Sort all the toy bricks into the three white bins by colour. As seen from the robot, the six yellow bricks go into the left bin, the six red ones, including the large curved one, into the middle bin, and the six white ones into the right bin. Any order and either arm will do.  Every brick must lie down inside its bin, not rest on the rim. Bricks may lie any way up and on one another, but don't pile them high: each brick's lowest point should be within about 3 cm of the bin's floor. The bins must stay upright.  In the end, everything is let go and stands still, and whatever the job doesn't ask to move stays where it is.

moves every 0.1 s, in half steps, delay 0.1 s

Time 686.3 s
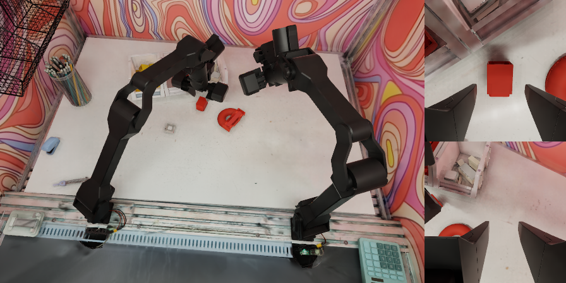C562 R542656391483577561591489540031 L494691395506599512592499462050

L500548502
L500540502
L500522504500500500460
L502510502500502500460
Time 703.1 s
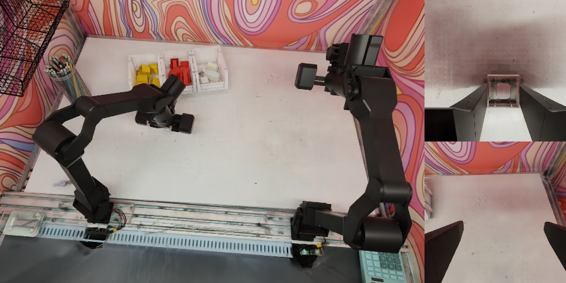C562 R580637375507565576600501490086 L467698371506596526598499479027

L567386617528524504490
L578424632532528504490
L583460636535530505490
L578476634535528509490
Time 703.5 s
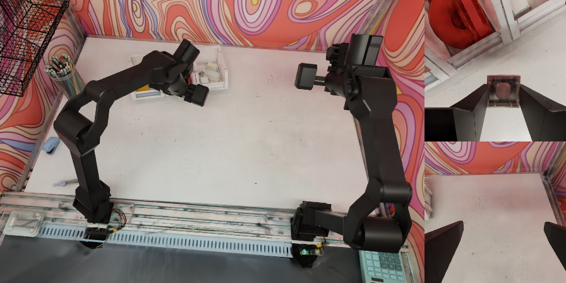C562 R580637375507565576600501490086 L481680394510590542592507462027

L576488627533526512490
L574492623533524512490
L565496611533522510490
L560498602533520512490
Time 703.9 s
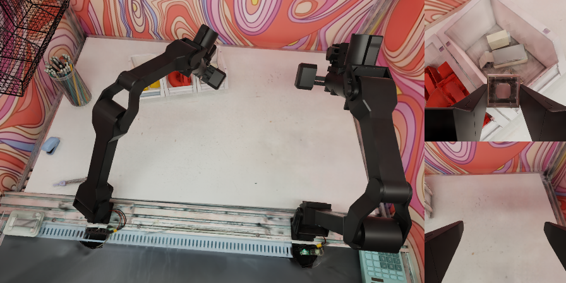C562 R580637375507565576600501490086 L496679419513580558583523449026

L537502567523512508490
L523498536512506505490
L509496513
L502494506
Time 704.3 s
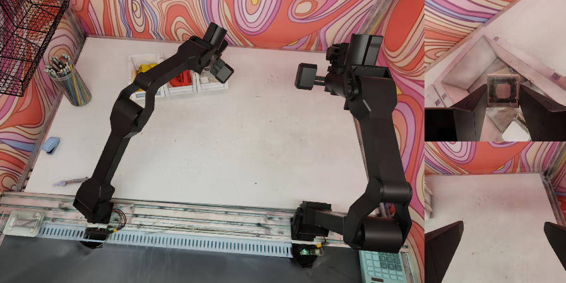C562 R580637375507565576600501490086 L503681431515573567577534446026

L500494502
hold
L500494502
hold
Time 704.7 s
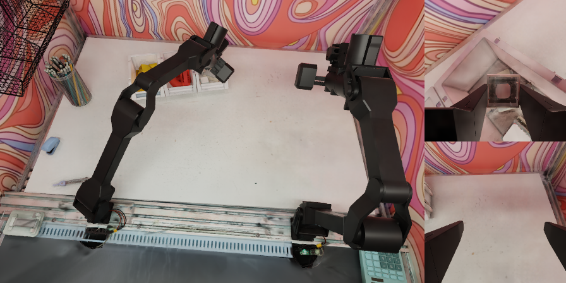C562 R580637375507565576600501490086 L503681432515573567577534446026

hold
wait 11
L500526500496500502490
L500548500492500505490
L498560500488500507490
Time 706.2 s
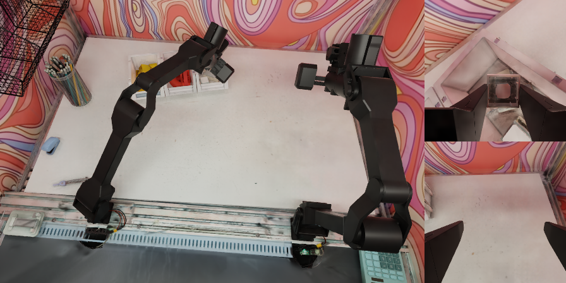C562 R580637375507565576600501490086 L503683432514573566577534446026

L502556500488500507490
L500536502492500505490
L500524500
L500510500498500500514
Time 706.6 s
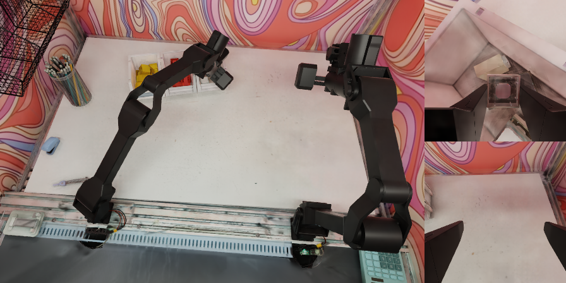C562 R580637375507565576600501490086 L503693432511578561575534443026

L502504500498500500513
L502500500500500500513
hold
hold
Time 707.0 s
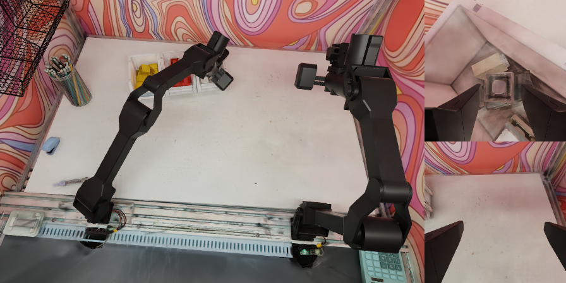C562 R580637375507565576600501490086 L503694432511579561575534443040

hold
hold
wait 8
L496484500502500498500
L492466501504500498500
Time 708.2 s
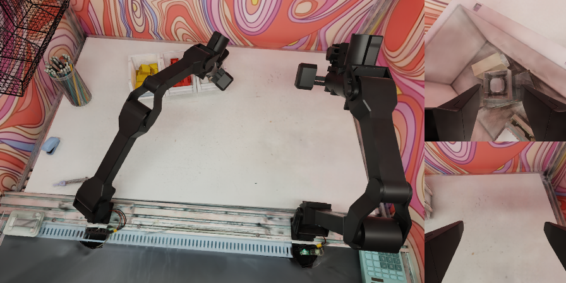C562 R580637375507565576600501490086 L503693432511578561575534443040

L460432501505494492540
L430412499503490488540
L401398491503484486532
L390398482501482486510
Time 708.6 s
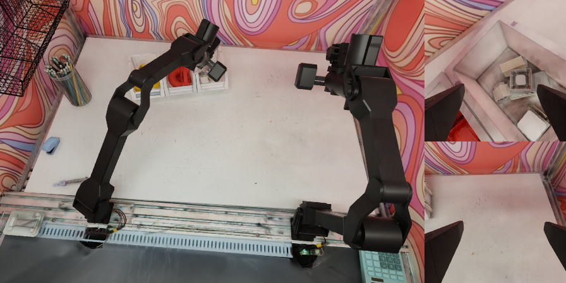C562 R580637375507565576600501490086 L494679432513576564580530448079

L387402470501482486500
L387410464501484486500
L392416452503484484500
L392424446503482484500
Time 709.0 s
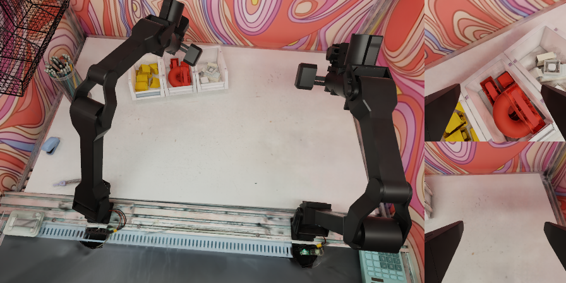C562 R580637375507565576600501490086 L471659426512574567589522459084

L397434436501484486500
L400440429501484486500
L406448423503484486500
L410458419503482486500
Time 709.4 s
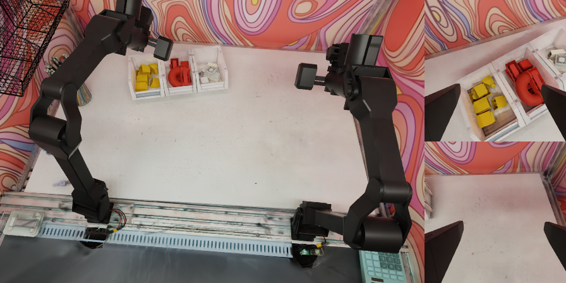C562 R580637375507565576600501490086 L450645413511571569595514471084

L417468412505484486500
L425472409505484486500
L435484413505484488500
L443488416505486488500
